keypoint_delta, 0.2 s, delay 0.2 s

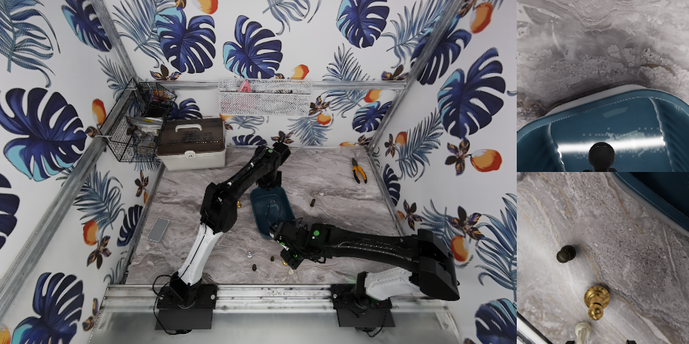R 113 795 252, -19 97 18, 68 0 73, 29. L 44 774 538, 1 98 20, 100 1 -8, 11. Camera 887, 0 78 62, 100 0 0

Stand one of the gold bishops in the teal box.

R499503495508503485511503495 L500500500495500500505500500
